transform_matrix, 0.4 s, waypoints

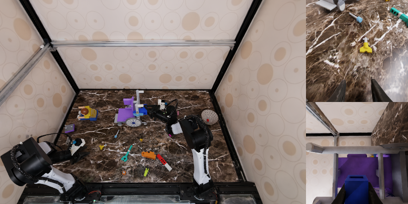R 448 -20 150, 50 86 0, -1 0 -100, 30. L 214 338 34, 45 -66 -60, -82 -57 0, 40. Camera -109 -58 888, 64 -1 -77, 0 -100 1
right matrix: 0.864 -0.009 0.503 0.448 -0.503 0.001 0.864 -0.020 -0.009 -1.000 -0.004 0.150; gripper: 0.030
left matrix: 0.346 -0.821 0.454 0.214 -0.492 -0.571 -0.657 0.338 0.799 0.004 -0.601 0.034; gripper: 0.040

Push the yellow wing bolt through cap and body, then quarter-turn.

right matrix: 0.864 -0.009 0.503 0.448 -0.503 0.001 0.864 -0.020 -0.008 -1.000 -0.004 0.150; gripper: 0.024
left matrix: 0.251 -0.856 0.453 0.218 -0.419 -0.518 -0.746 0.306 0.872 -0.003 -0.489 0.038; gripper: 0.041
